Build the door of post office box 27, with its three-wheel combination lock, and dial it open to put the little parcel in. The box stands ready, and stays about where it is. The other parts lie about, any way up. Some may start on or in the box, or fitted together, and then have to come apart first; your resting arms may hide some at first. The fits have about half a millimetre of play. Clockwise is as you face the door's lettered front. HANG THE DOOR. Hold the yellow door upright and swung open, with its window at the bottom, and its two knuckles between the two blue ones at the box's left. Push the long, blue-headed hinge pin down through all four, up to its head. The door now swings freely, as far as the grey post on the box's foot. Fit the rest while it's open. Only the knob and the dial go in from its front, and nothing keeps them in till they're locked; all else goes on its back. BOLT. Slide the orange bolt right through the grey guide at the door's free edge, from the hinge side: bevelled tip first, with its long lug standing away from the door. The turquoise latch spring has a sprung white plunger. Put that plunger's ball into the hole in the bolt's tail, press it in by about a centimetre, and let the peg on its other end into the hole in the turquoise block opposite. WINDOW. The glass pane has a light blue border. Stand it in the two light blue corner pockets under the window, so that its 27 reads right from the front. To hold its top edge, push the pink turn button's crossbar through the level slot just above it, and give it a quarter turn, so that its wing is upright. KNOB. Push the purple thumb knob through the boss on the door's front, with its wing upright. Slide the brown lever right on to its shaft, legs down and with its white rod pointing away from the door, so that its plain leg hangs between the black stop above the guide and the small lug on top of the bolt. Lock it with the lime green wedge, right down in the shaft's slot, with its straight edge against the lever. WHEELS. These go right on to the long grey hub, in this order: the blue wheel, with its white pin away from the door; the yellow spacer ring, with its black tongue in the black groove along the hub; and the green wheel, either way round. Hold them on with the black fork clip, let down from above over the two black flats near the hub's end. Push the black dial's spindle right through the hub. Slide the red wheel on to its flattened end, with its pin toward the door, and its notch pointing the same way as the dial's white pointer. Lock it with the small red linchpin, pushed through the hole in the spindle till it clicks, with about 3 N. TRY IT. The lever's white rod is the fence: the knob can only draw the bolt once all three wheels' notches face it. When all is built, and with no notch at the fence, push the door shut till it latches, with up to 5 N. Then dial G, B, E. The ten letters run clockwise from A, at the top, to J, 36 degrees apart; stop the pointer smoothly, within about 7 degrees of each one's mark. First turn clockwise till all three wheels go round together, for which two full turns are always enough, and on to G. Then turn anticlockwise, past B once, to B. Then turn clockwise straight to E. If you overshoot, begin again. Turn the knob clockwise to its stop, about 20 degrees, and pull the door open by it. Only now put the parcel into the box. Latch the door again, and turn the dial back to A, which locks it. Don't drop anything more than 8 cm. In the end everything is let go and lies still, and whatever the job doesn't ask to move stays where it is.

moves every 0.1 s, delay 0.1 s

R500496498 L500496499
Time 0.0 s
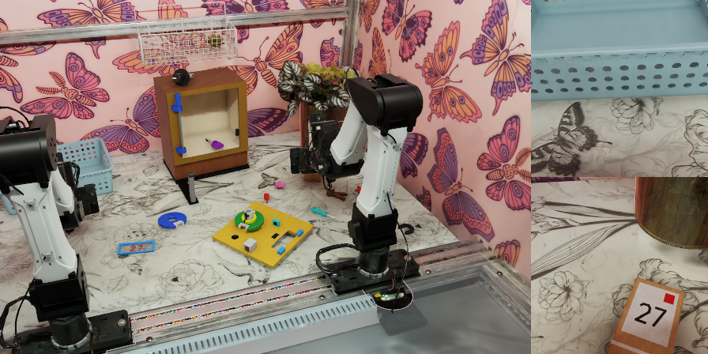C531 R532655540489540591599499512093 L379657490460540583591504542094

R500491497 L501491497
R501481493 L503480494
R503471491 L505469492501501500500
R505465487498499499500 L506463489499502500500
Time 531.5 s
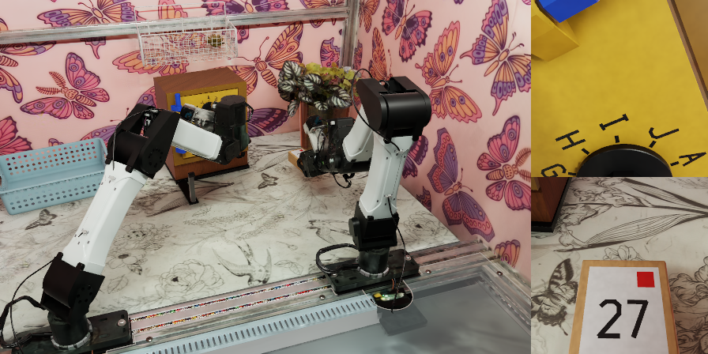C531 R527655534459545579589500545047 L464625551458500591540410518023

L500500500501500499477
L500500500500500499479
L500500500500500500479
L500500500500500500479
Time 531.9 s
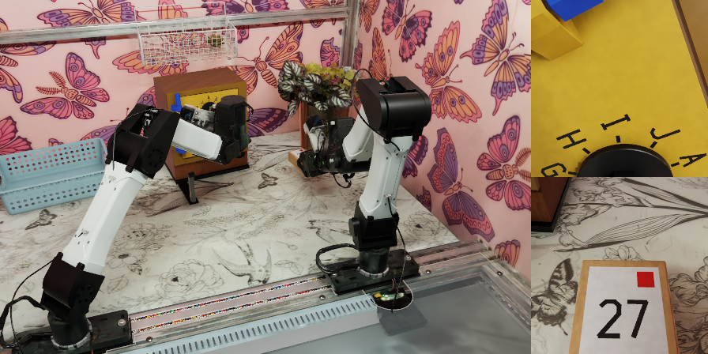C531 R527655534459545579589500545047 L464625551458500591539410518022

hold
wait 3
L501500500496500508490
L503500499493500515490
L503500499486500529490
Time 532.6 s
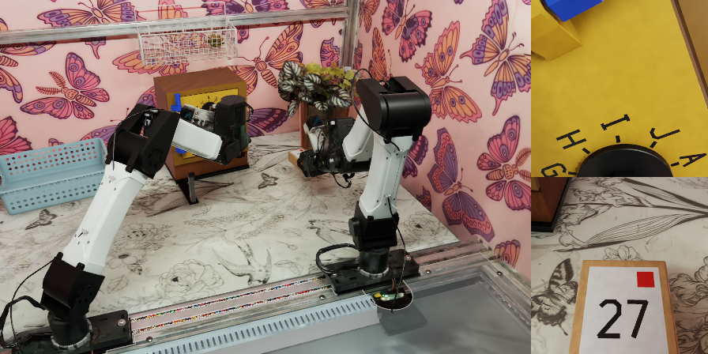C531 R527655534459545579589500545047 L464625551458500591542412519022

L503500499481500540490
L502501499475500553490
L502501499471500562490
L502500499469500568490
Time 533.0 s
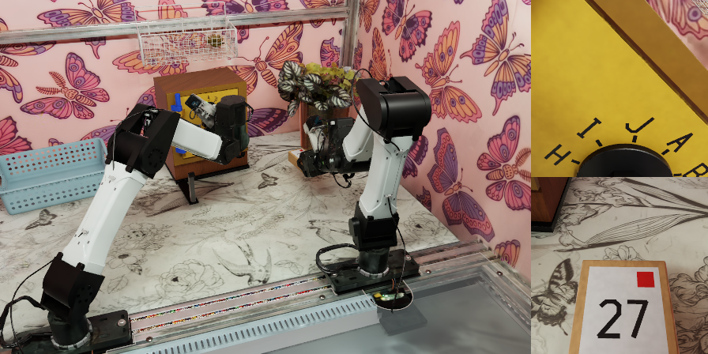C531 R527655534459545579589500545047 L464625551458499591574441533022

L503500499467499570490
L503500499467499572490
L502500499466499572490
L502500499466500573490
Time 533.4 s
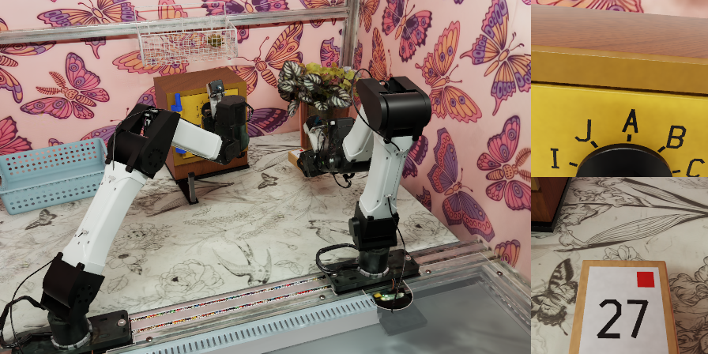C531 R527655534459545579589500545047 L463626551459499591591501541022

L502500499466500572490
L503500499469500566490
L502500499472500560490
L502501499476500551490
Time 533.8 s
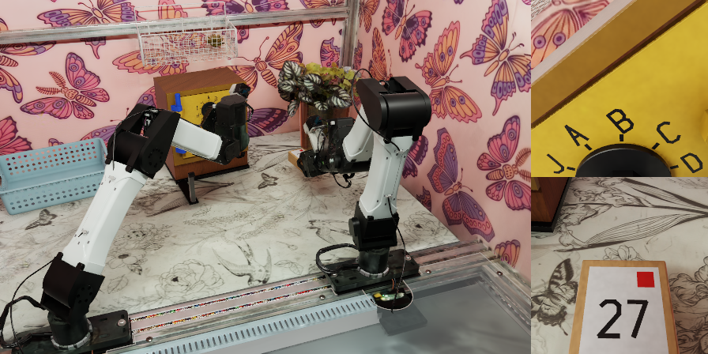C531 R527655534459545579589500545047 L463625550459500591563573528022

L502501499480500544490
L502500499483500535490
L502500499486500529490
L502500499489500523490
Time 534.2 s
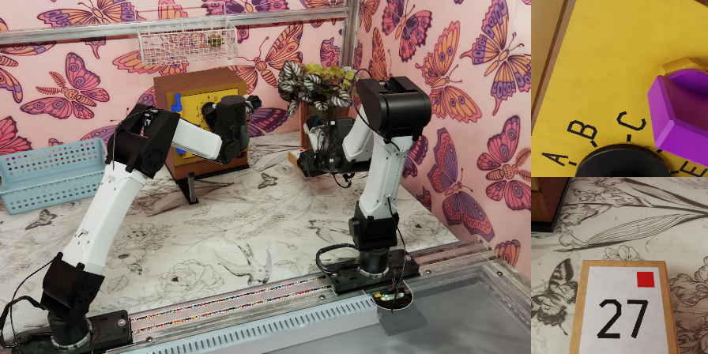C531 R527655534459545579589500545047 L463625550459500591534593515022

L502500499491500519490
L502500499493500514490
L503500499495500510490
L503500499497501506490
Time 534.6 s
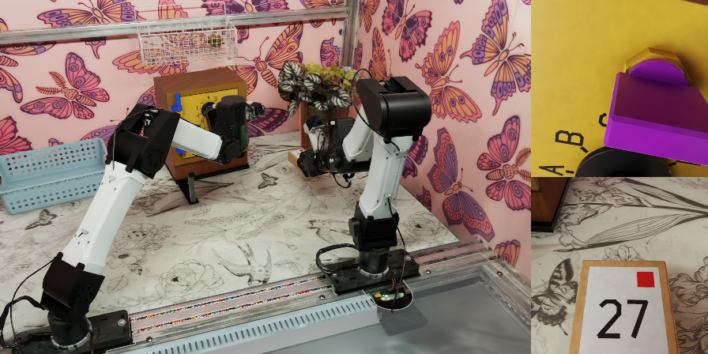C531 R527655534459545579589500545047 L463625550459500591517598507022

L503500499498501504490
L502500499
L502500499
L502500499
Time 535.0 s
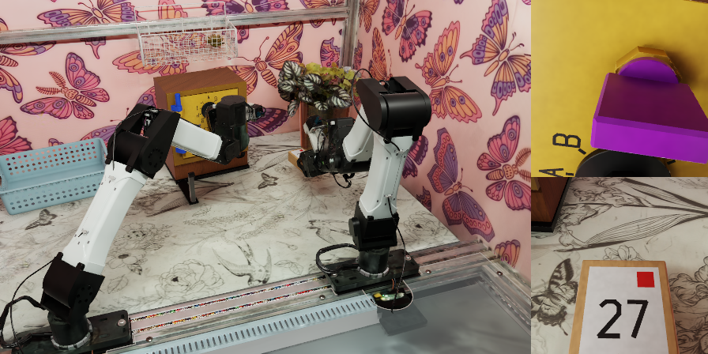C531 R527655534459545579589500545047 L463625550459500591513599505022

hold
L501500500502500495490
L500500500504500491490
L500500500506500487490
L500500500507500485490
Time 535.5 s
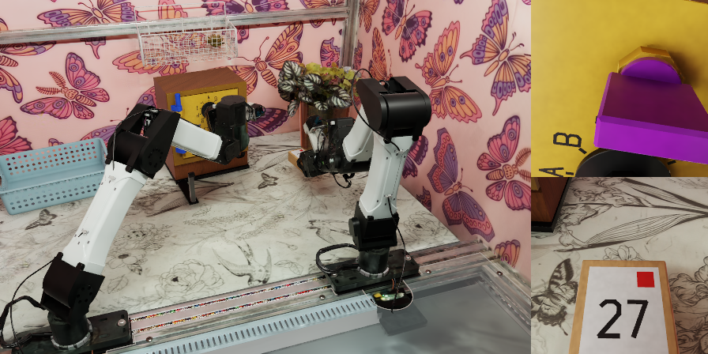C531 R527655534459545579589500545047 L463625550459500591516599507022

L500500500513501472490
L500500500519501459490
L500501500526501444490
L501500500531501433490
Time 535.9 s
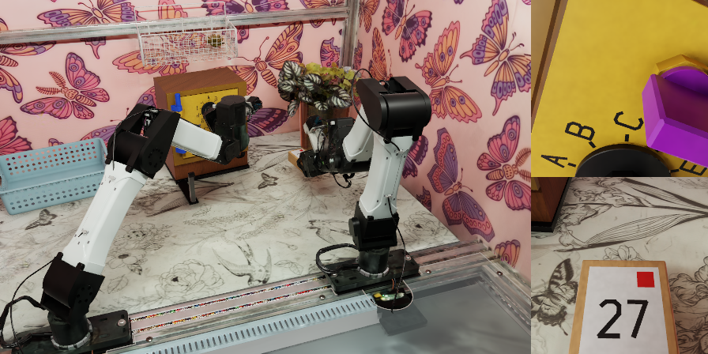C531 R527655534459545579589500545047 L463625550459500591540590518022

L501500500534501426490
L500500500536501422490
L500500500537501421490
L500501500537501420490
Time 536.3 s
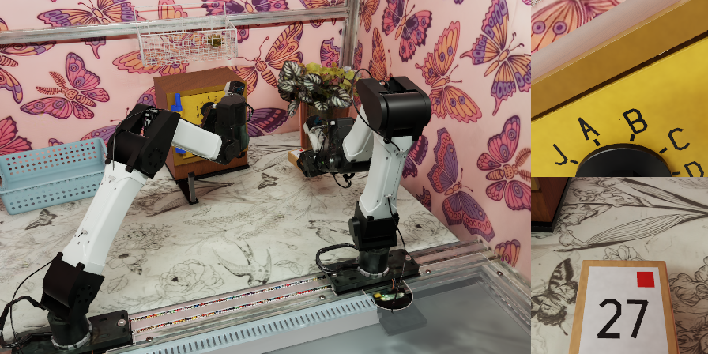C531 R527655534459545579589500545047 L463626550459500591584538538022

L500500500537501420490
L500500500537501419490
L500501500537501420490
L500501500537501420490
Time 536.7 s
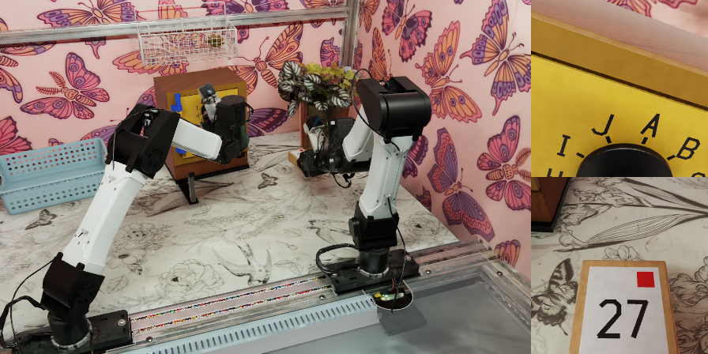C531 R527655534459545579589500545047 L463626551458500591578448535022

L500500500537501420490
L500501500537501420490
L500500500534501426490
L500500500531501432490
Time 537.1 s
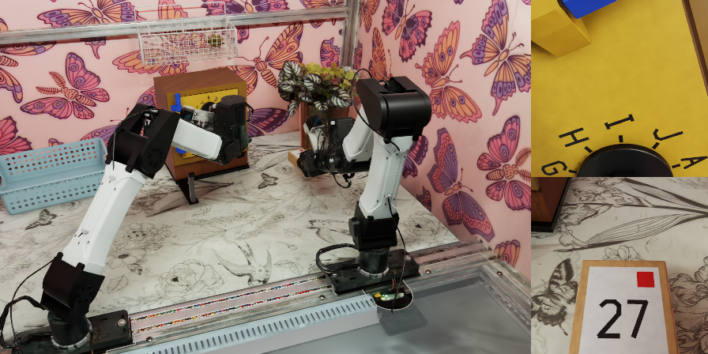C531 R527655534459545579589500545047 L464625551458500591527405512022

L500500500525500446490
L500500500520500456490
L500500500514500469490
L499500500510500479490
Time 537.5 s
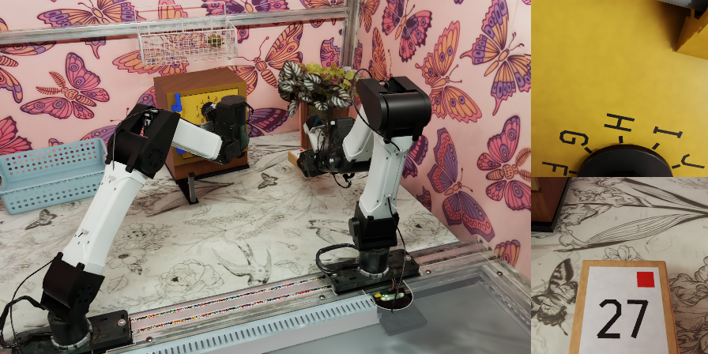C531 R527655534459545579589500545047 L464625551458500591476404489022

L499500500506500487490
L500500500503500493490
L500500500502500496523
L500500500501500497523
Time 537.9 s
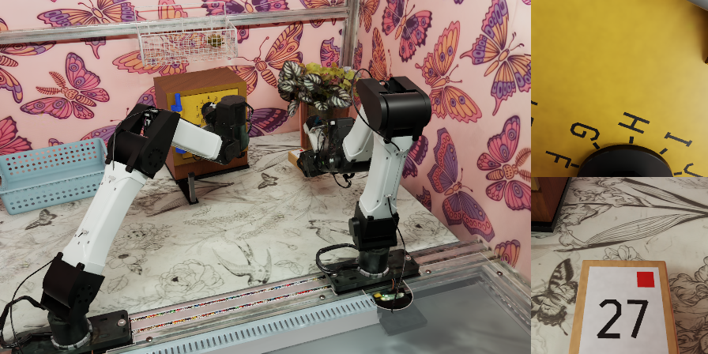C531 R527655534459545579589500545047 L464625551458500591464408483023

L500500500501500498520
hold
hold
hold
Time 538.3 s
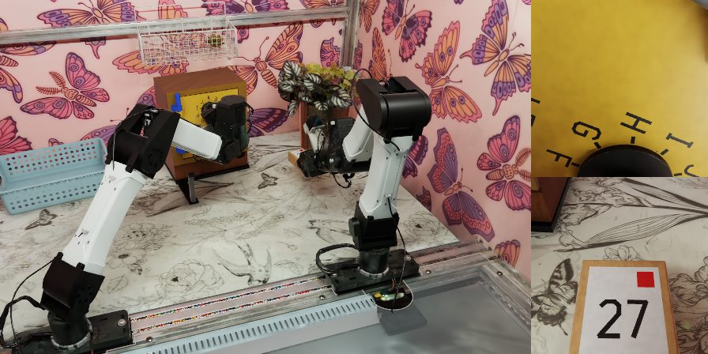C531 R527655534459545579589500545047 L464625551458500591462409482043

L500500500496500508500
L500500500493500515500
L500500500486499530500
L500500500481499541500
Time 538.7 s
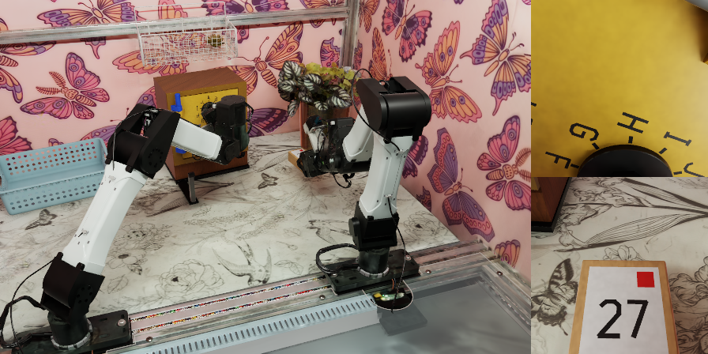C531 R527655534459545579589500545047 L464625551458500591468406485043

L500500500475499554500
L499500500471499563500
L499500500468499569500
L499500500467499572500
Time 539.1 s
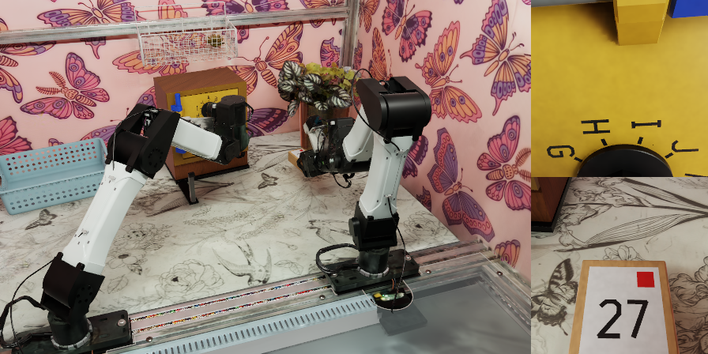C531 R527655534459545579589500545047 L464625551458500591522403510043

L500500500466499574500
L500500500466499575500
L500500500465499575500
L500500500465499575500
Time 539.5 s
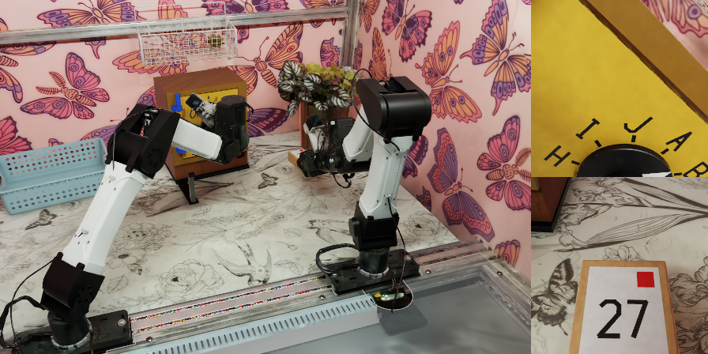C531 R527655534459545579589500545047 L464626551458500591572438533043

L500500500465499575500
L500500500465499575500
L500500500465499575500
L500500500465499575500
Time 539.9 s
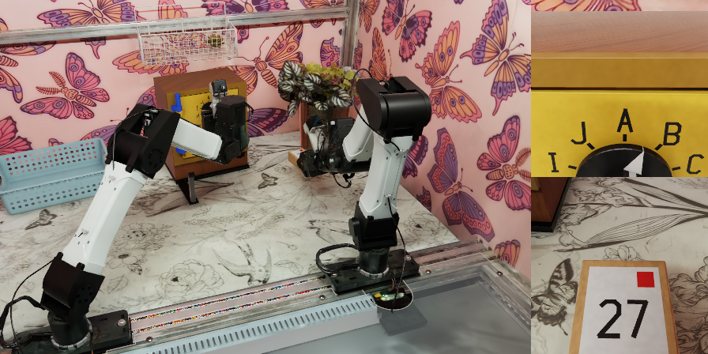C531 R527655534459545579589500545047 L463626551459500591591509541043

L500500500465499575500
L500500500466499575500
L500500500466499575500
L500499500466499575500
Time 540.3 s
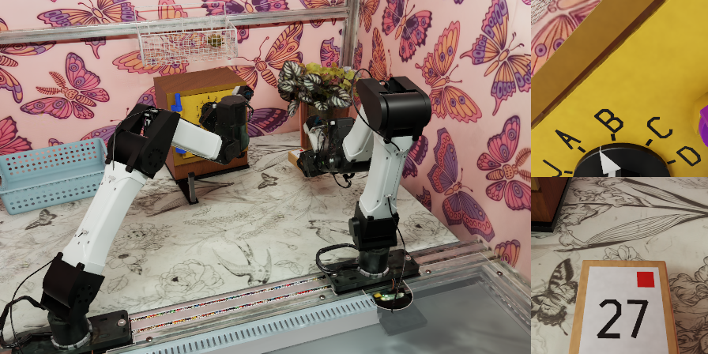C531 R527655534459545579589500545047 L463626550459500591559577526043

L500499500469499568500
L500499500471499562500
L500500500477499550500
L500499500482500540500
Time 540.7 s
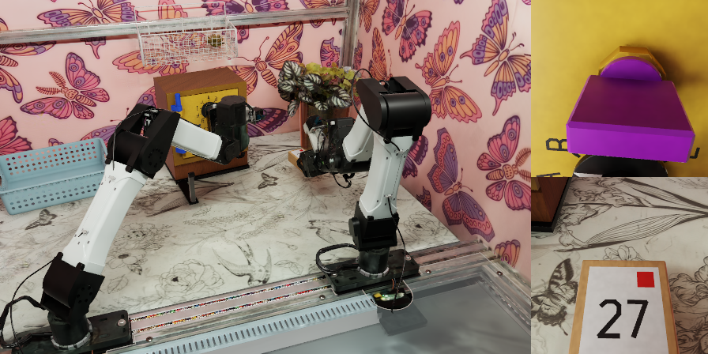C531 R527655534459545579589500545047 L463625550459501591500600499043

L499498500488500528500
L499498500492500520500
L500498500495500512500
L501498500498500507500
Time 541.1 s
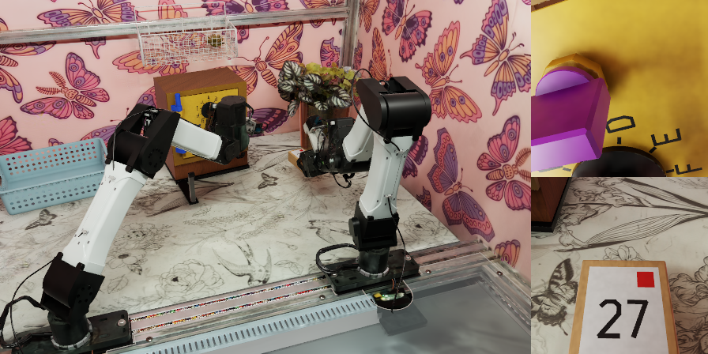C531 R527655534459545579589500545047 L463625550459501591472595486043

L501499500499500503460
L500498500500500502460
L500498500500500501477
L500500500500500500479
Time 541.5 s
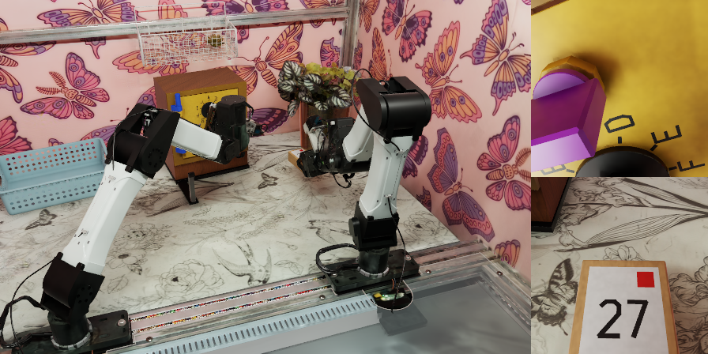C531 R527655534459545579589500545047 L463625550459501591468593484022

L500500500501500500479
L500500500501500499479
hold
hold
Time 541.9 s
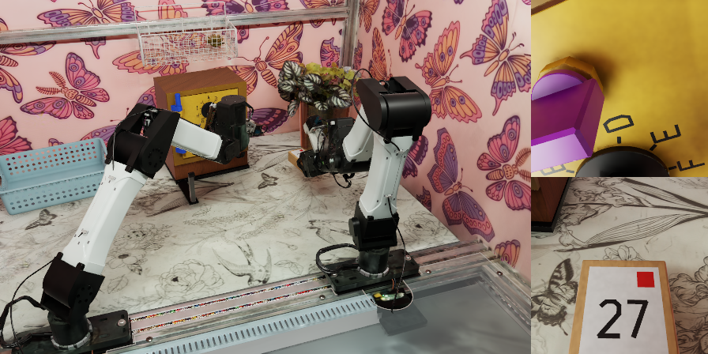C531 R527655534459545579589500545047 L463625550459501591467593484022

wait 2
L500500500504500492490
L501500500508500484490
L501500499514500470490
L500500500519500459490
L500500500525501447490
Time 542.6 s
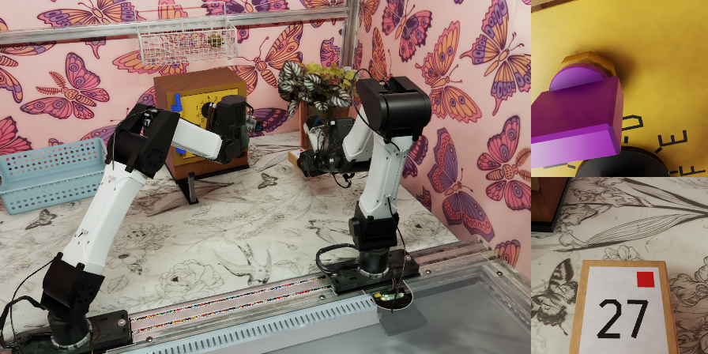C531 R527655534459545579589500545047 L463625550459501591483598491022

L500500500529501438490
L500500500532501432490
L500500500533501429490
L500500500533501427490
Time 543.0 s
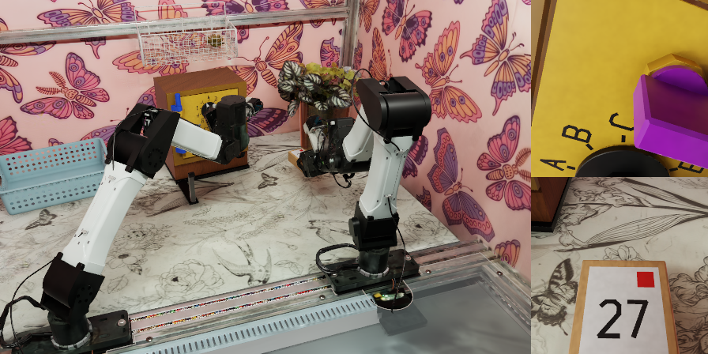C531 R527655534459545579589500545047 L463625550459500591537591516022

L500501500534501426490
L500501500534501426490
L500501500534501427490
L500501500534501427490
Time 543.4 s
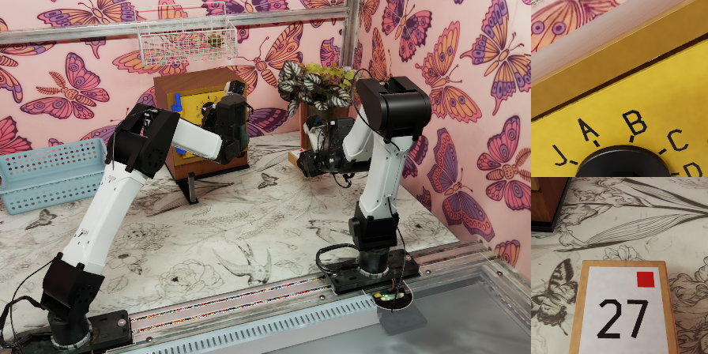C531 R527655534459545579589500545047 L463625550459500591587529539022

L500501500534501427490
L500501500534501426490
L500501500534501426490
L500501500533501427490
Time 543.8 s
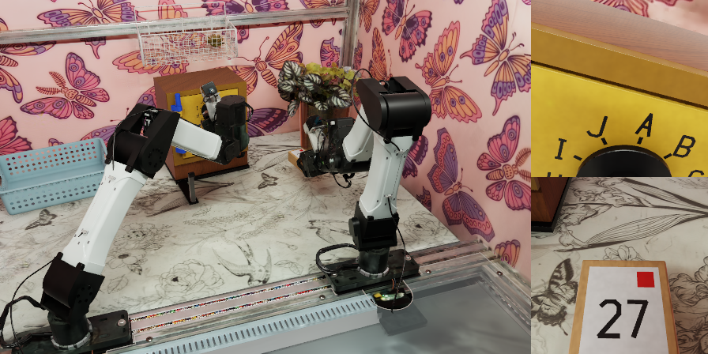C531 R527655534459545579589500545047 L463625551459499591585463538022

L500501500533501427490
L500501500533501427490
L500501500533501428490
L500501501530501434490
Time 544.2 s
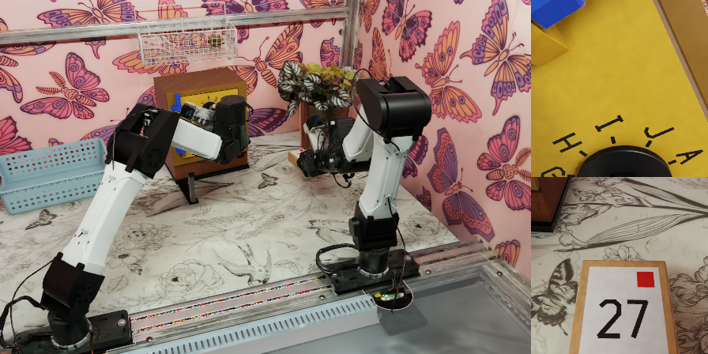C531 R527655534459545579589500545047 L464625551458499591537408516022

L501501501528501439490
L501501501522501451490
L501501501518501461490
L501501501512501473490
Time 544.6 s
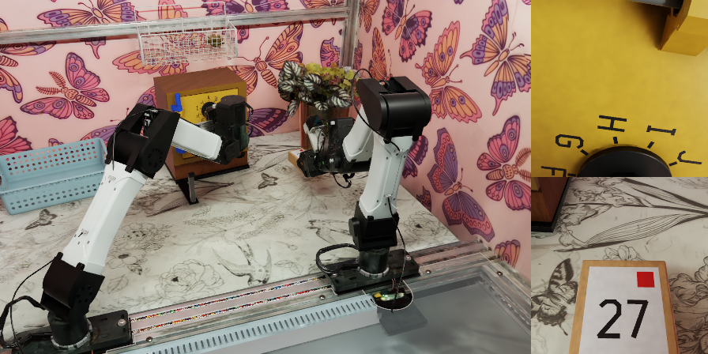C531 R527655534459545579589500545047 L464625551458500591482402491022

L501501501508500482490
L501501501505500489490
L501500501502500494490
L501500501501500497523
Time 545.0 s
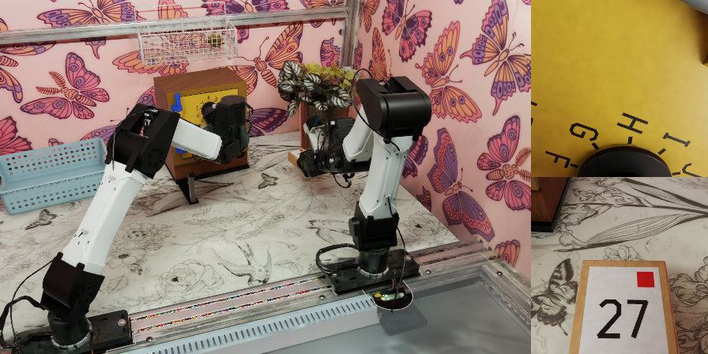C531 R527655534459545579589500545047 L464625551458500591463408483022

L501500501500500499523
L501500501500500500520
hold
hold
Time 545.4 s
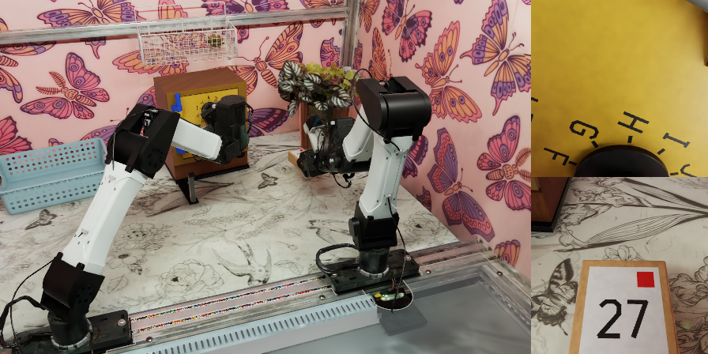C531 R527655534459545579589500545047 L464624551458500591461410481043

hold
L500502501495500509500
L500504500491500517500
L500505500485500531500
L500505500480499541500
